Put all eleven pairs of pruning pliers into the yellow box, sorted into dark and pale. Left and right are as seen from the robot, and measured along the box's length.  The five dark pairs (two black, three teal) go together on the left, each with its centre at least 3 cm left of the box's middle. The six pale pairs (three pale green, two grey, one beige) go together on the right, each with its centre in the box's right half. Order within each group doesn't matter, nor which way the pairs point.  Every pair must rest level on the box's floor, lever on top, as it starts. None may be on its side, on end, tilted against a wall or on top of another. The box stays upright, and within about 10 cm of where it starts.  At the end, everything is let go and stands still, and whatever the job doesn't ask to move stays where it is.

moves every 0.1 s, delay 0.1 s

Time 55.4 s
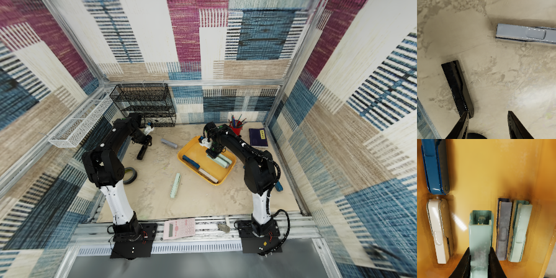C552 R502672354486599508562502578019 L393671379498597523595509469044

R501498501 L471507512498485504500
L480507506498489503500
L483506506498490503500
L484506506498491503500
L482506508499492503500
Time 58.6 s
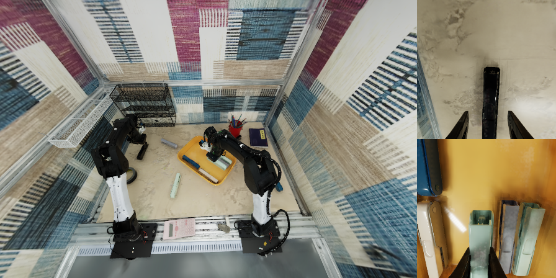C552 R502680353486599509562502578020 L376682387487598518599514495044

R500524501 L500520500499503499500
R502524501 L500517500
R502524502 L500515500
R503525501497500499490 L501517498498502499500
R504526500496499499490 L502517497498502499500
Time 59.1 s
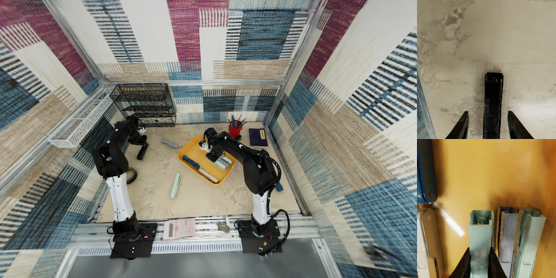C552 R501683355484598512562500579020 L375686388487597519599514495044

R505528499495499498490 L503517496497502499500
R504530498495500498490 L503517496497502499500
R503532497495500498490 L503516497498502499500
R503530496495500498490 L503515496498502499500
R503527496495500498490 L503513496497502499500
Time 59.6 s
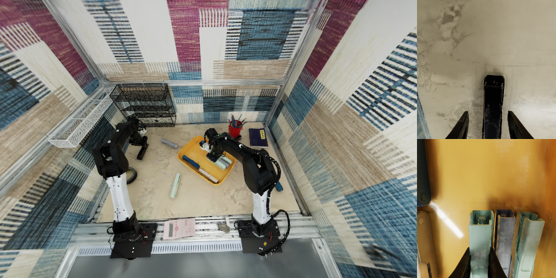C552 R502685356483598513562500579020 L375689388487597519599514495044

R503524496495500498490 L503509496498502499500
R503523495495499498490 L503507497498503499500
R503523494495499497490 L503507497498502499500
R503523494495500497490 L503508496498502499500
R503520494495500497490 L503507496498502499500
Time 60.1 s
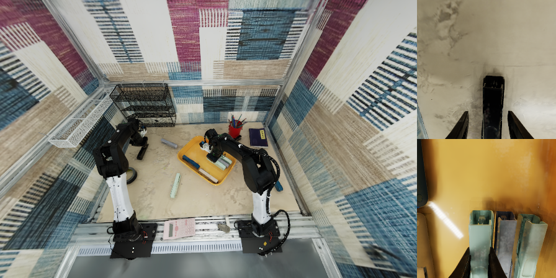C552 R502687356483598512561501579020 L375690388487597519599514495044

R502512496497500498490 L503506497498502499500
R501503499 L502502499
hold
hold
hold
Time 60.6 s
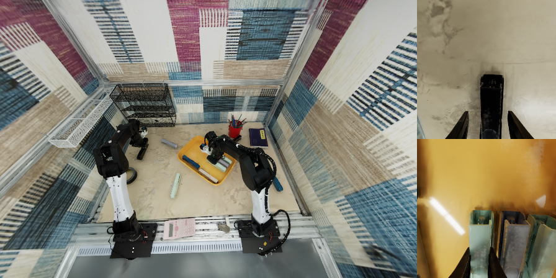C552 R503691355485599509561502579020 L376692387487598518599514493044

R500500500500500500514 L501500500500500499460
R500500500500500500506 L501500500500500499460
R500500500500500500505 L501500500500500500479
L500500500500500500481
L500500500500500500481
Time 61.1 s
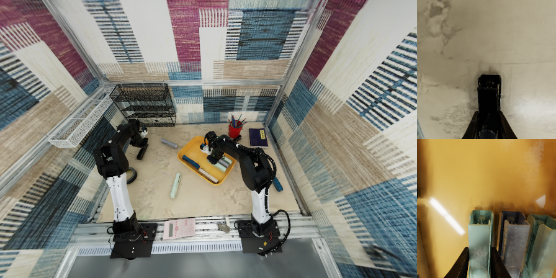C552 R503691355485598509561502579026 L376692387488598518599513492021

L500500500500500500481
hold
R500490500 L501490499
R501481500 L503481499
R501470501499504501500 L504468498
R501460503500508502500 L505458499
R504458506500516504500 L509458497501506500490
R508459505498522506500 L513462494500512500490
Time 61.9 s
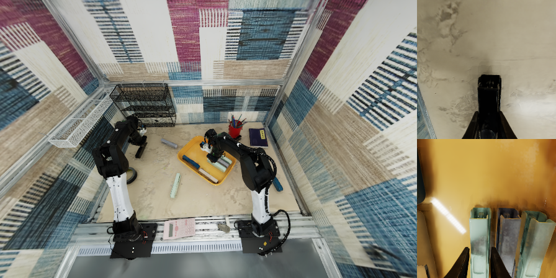C552 R503687356486599508564503577026 L376685387488598517599513492021

R512461506498526507500 L521466491500520500490
R512461508499528508500 L528463491501525500490
R512463510500529508500 L535459492503527500490
R512465511501529509500 L538457491505527500490
R512468513502529509500 L539461490505527500490
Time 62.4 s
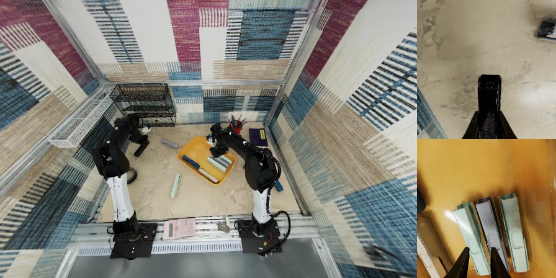C552 R508679359483598509584509554026 L383679384494599516594511469021

R513469515502529509500 L538466489504526500490
R513471516503529509506 L538470490504525500490
R513472518504529509506 L539472489504524500490
R514472520506529509507 L539473488504523499490
R514473521507529509500 L539472489505523499490
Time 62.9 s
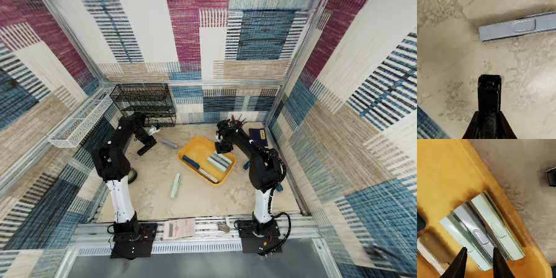C552 R515676363481597514596515522032 L398674381500599516580510441020

R515475522508529509505 L539473489505522499490
R515479521507529508500 L539474489505522499490
R517482521507530508506 L540475489505522499490
R518484522508530507500 L540476488504521499490
R519484522509530506511 L539477487504521499490
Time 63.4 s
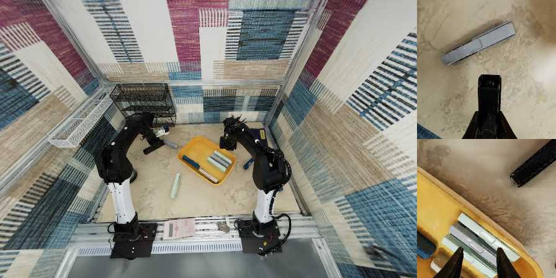C552 R521674370480595523597523489040 L413671377505599516561510422020

R520483524510530506508 L539477487504521498490
R521483526511530505500 L538478486504521498490
R523483526511531504500 L538478485504521498490
R524485527512531503500 L539479485504521498490
R524486526512531503500 L539479485504521498490
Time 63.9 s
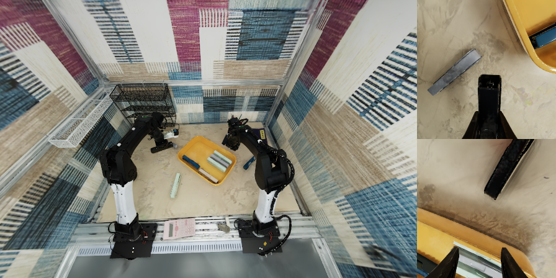C552 R527676375484593533586529458049 L427670374510598515539510408020

R524488526512531503500 L539480485504521498490
R525489527512531502500 L539480485504520497490
R524491527512531501500 L539480486504521497490
R524495525512530501500 L540480487504521497490
R519497519509522500500 L543481487503523497490
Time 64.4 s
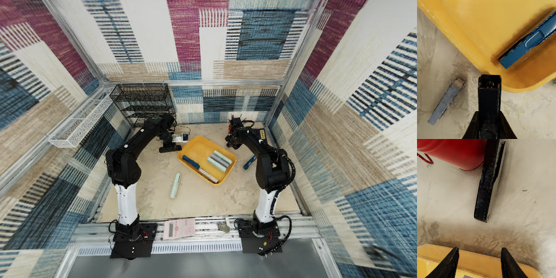C552 R534676382494590544567536435049 L442670369513598511514509401020

R514497513507515499500 L546484487503525497490
R510495511505509498500 L534490490502519498490
R508496509504506498500 L533498488500520499490
R507497507503505498500 L535500487499522499490
R506497507503504498500 L539499488500525498490
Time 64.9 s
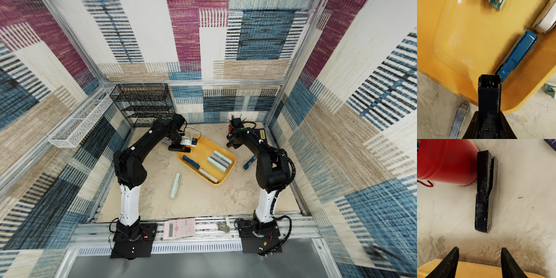C552 R537676385499588548558540429049 L457667365517598509487512402020

R505497506503503498500 L540499486500525498490
R504498505502502498500 L532498486499521498490
R503498503 L525498488499518498490
R501498502 L520498490499516498490
R500498501 L517498491499515499490
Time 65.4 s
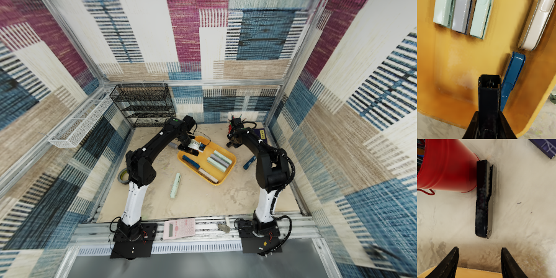C552 R538676386503587550556540428049 L470669362520598504461512409020

R499498501 L516498491499513499490
R499498501 L513497491499510499490
R499498501 L511497490499510498490
R499498501 L510497492499510498490
R499498501 L511498493499511498490
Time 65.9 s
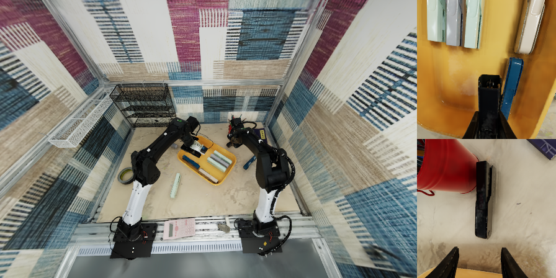C552 R538676386503587550556540428049 L473670361519598502449511415020

L512499493499512498490
L512500491499512499490
L509498491499509499490
L507496492499506498490
L505494494499503498490
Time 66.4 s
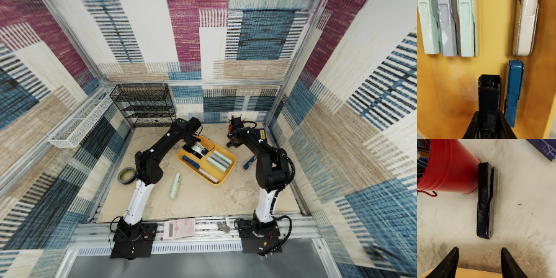C552 R538675386503586550556540428049 L476672361519598499440511421020

L504494495
L504494495
L504494495
L504495495
L503496496
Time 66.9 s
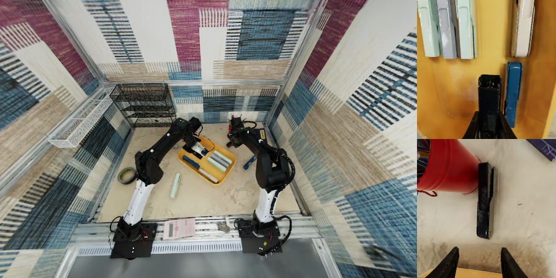C552 R538675386503586550556540428049 L477671360520598499439511422020

L502498497
L500498499
hold
L499498500
L499498500
L499498500
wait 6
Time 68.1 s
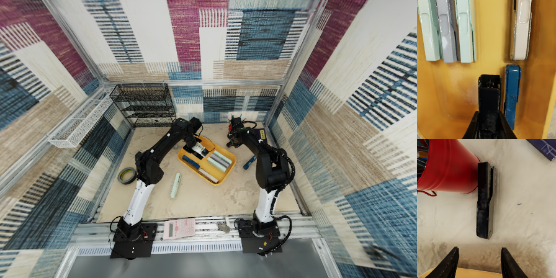C552 R538675386503586550556540428049 L477671359521598497438511422020

L500498501
L500497501
L500497501
L500497501
L500497501
R499511507 L500509501
R500521514500501500500 L500520502500499500490
R499529520 L500528502
R499528522 L503529506
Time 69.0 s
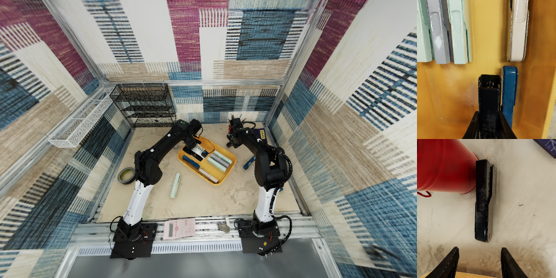C552 R538680388503588548556538427049 L476675358519598495438509422020

R500515519504501501500 L504519507
R498508518505501501500 L505514508503499498490
R497504516506501501500 L504511508504500498490
R497504515505501501500 L503510505503500499490
R497507511504501501500 L501512503
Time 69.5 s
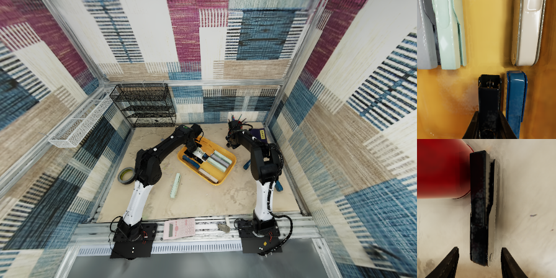C552 R538688392503588548556538426049 L477684358519598495438508422020

R498507509503501500500 L501510503
R498505508503501500500 L500509503
R499504507503501500500 L501507503
R500503506503501500500 L501505504
R501504506503501500500 L501506503
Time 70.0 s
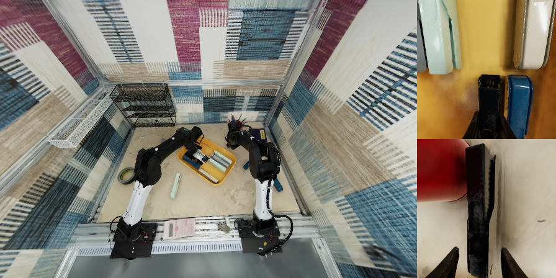C552 R537692394503588548555538426049 L477688358519598495438509422020

R501505505 L500508502
R501505503 L500506501
R501505502 L500503502
R502504501 L500500503
R502504501 L500499502
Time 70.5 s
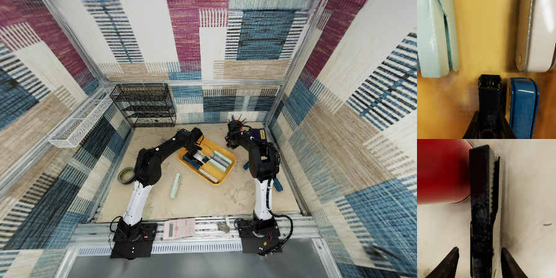C552 R537692395503587550555540427049 L477691358520598496438509422020

R501504500
R501504500
R502505499
R502504498
R502503498
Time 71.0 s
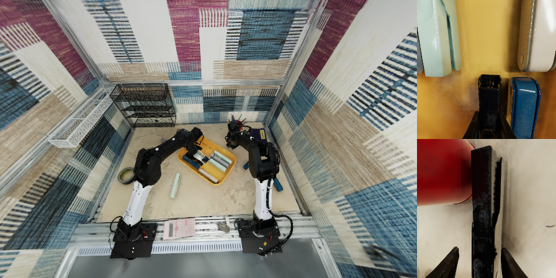C552 R537693395503586550555541427049 L477690359520598497438510422020

hold
hold
hold
R501500500500500499460 L499500501500499500514
R501500500500500500460 L499500501500499500506
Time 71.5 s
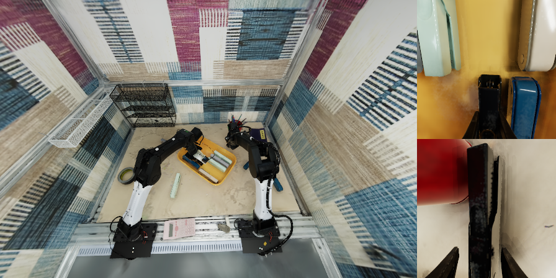C552 R537693395503586550555541427040 L477690359520598497438510422021

R501500500500500500470 L499500500500500500505
R500501499500500500472
R500500499500499500472
R500500499500499500472
hold
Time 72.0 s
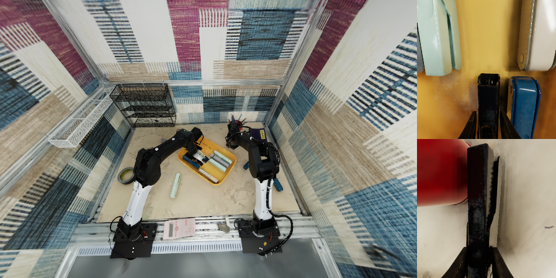C552 R537693395504586551554541427029 L477690359520598497438511422026

R502490495 L500491499
R505480491 L499482499
R506465483 L499466498500499500500
R505450476 L499454499
R503439474 L497461498499493500500
R501433476503499501490 L494474496497487501500
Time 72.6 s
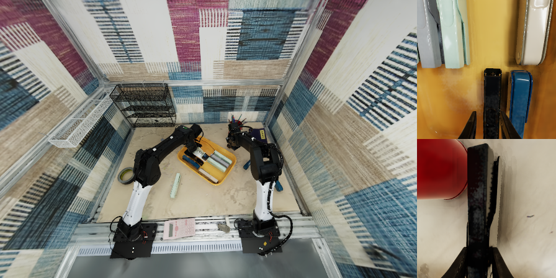C552 R538689390504588548555538426029 L478681360521598499439513422026

R500443478 L492489494495485503500
R500450475 L491495497494481503500
R500453473 L491494502495477502500
R499460479 L493494503497481501500
R493463481502491500490 L491493506497479501500
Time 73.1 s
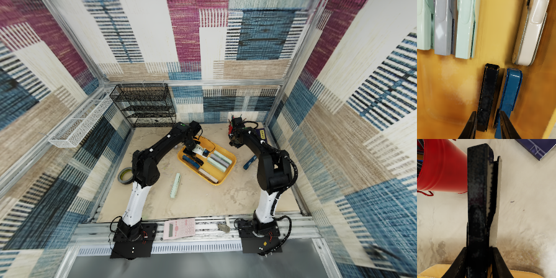C552 R540673383504587548555539426029 L476677358519598499454508412026

R488468483503484500490 L489492507497476501500
R482473482503477501490 L486490509497473500500
R477476480502472502490 L485490510497471500500
R473479481502469502490 L484490511497470500500
R471481483503468502490 L484490510497470500500
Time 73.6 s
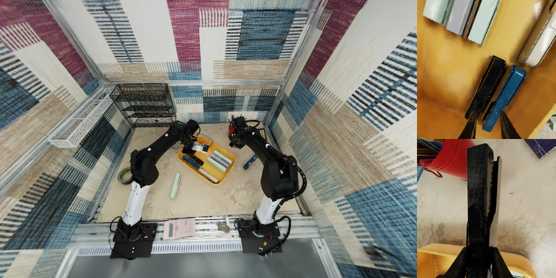C552 R537667377496588548567538436029 L472675360518598500480504402026

R469482483503468502490 L484490510497470500500
R467483483503467502490 L484490511498470500500
R465483485503467503490 L483490512498470499500
R465483485504467503490 L483490512498470499500
R465484485504468503490 L482490513498470498500
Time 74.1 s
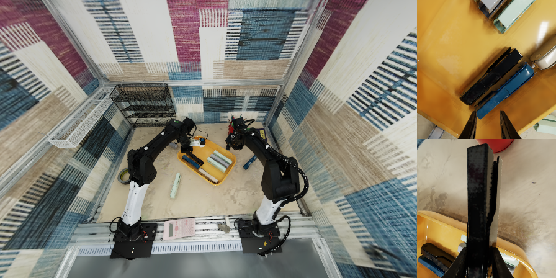C552 R529668373481589542585537462029 L466674363517599502515499401026

R464485487504468503490 L482491513498470498500
R463487488503467504490 L482492513498470498500
R462488490503467504490 L483492513498470498500
R461490492502467504490 L482492513499470498500
R461493491502467504490 L482492513499470498500
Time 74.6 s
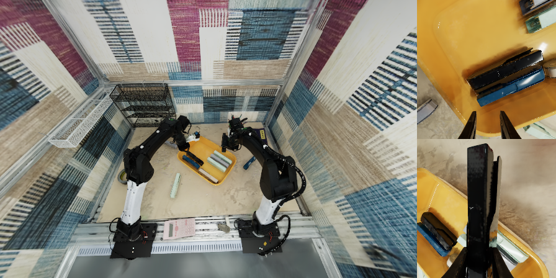C552 R519668369467588534593537494029 L460673367517598504548495412026

R460494490501468504490 L481492514499470498505
R460494490501468504490 L481494514499470498505
R459494491501468504490 L480496514499470498505
R459494491501468505490 L480496515499470497500
R459495490501468505490 L480496515500470497500
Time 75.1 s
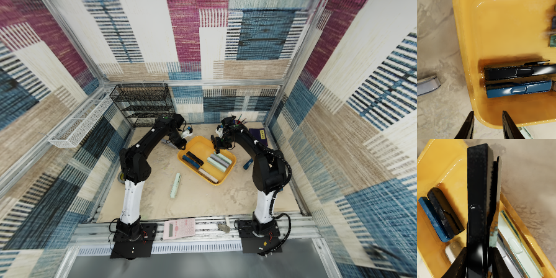C552 R507671368458589520589536526029 L453672370517598506575492434032

R459495489500468505490 L480497515500470497500
R458495489500468505490 L480498514500470497500
R457496489499468505490 L481498515500470497500
R457496489499469505490 L480498516500470497500
R458497489498470504490 L479498516501470497500
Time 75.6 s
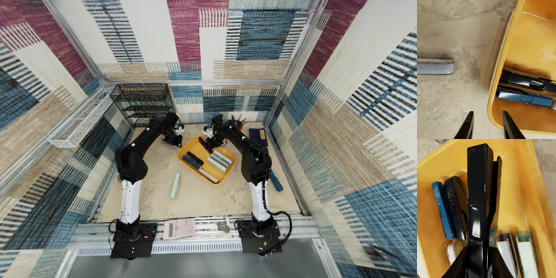C552 R493673370454588505575536556029 L446671374517598510593488464033

R469495487497477504490 L478498517501470497512
R480493485496484504490 L478499516501470497512
R491490482495490504490 L478498517502470497506
R494488486496494505490 L478499517502470497500
R493488489497496505490 L478499517502471497500
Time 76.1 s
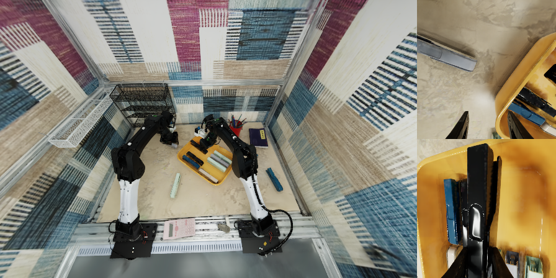C552 R485675369455589495562535570029 L439671378516598514599484498044

R492488491497496506490 L477498517503470497500
R492488491497497506490 L477499517503470497500
R493489493498497505490 L476499517503470498500
R494493495498498504490 L476499518503470498500
R496495497 L476499518503470498500
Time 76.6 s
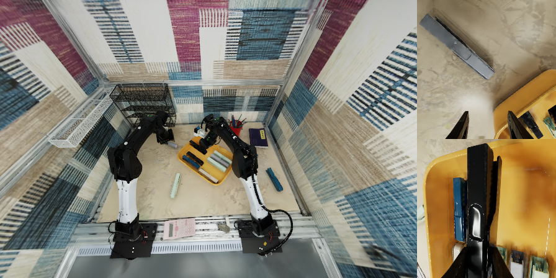C552 R484673368452587492559539571029 L432672382514597520593480532044

R497498499 L475500518503470498500
L475501518504470498500
R500503500 L475502518504469499500
R500503500 L475504518504470499500
R500503500 L481504514503477500500
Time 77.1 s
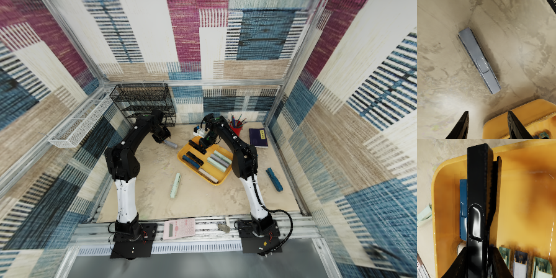C552 R483672367450586491557541571029 L424671387509596526576476561044

R500502500 L481505513502479500500
R500502500 L481506512502480500500
R501502501 L481507513502481500500
R501502501 L484507512502485501500
R501502501 L485508512501486501500
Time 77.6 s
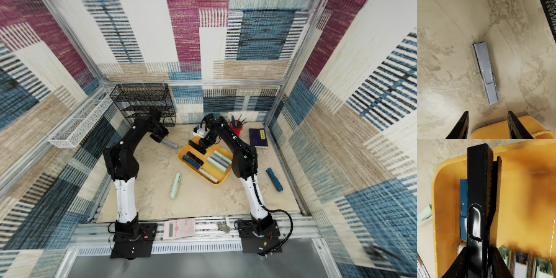C552 R483672367450586491557541571029 L420671389505595530560474576044

L486509512501486502500
L485510513501486501500
L483513512501485502500
L484516511500487502500
L486516510500490502500
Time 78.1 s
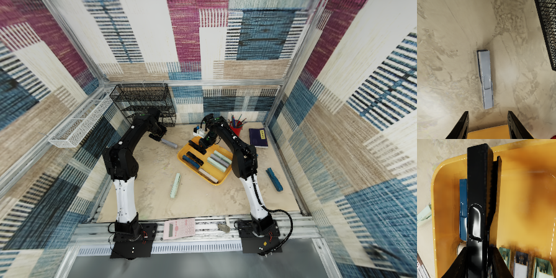C552 R483672367450586491557541571029 L417669391501595532548471583044

L490517509499493502500
L491517508499495502500
L492517507498496503500
L492517507498497503500
L493514506498498502500
